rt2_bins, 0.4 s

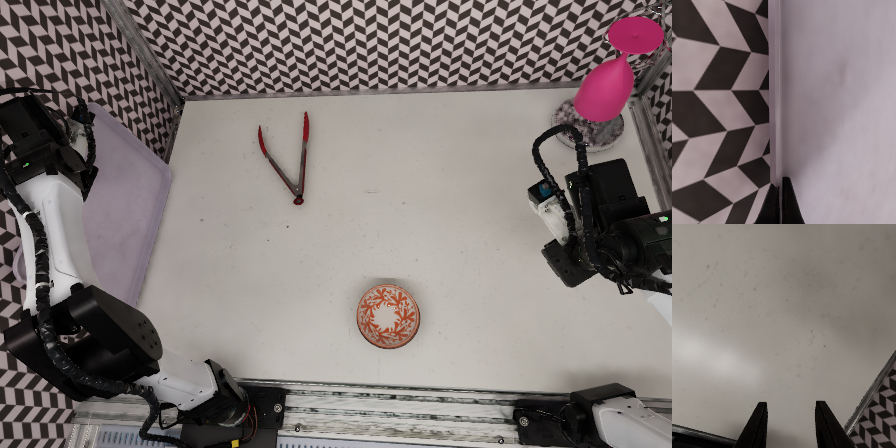R 245 -268 176, 33 -7 -94, 50 -83 24, 29. L 342 596 267, 31 69 -65, -3 -68 -74, 2. Camera -21 11 842, 43 13 -90, 5 -99 -12

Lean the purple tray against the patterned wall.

0 128 128 128 128 128 128 174 128 128 119 129 129 128 255
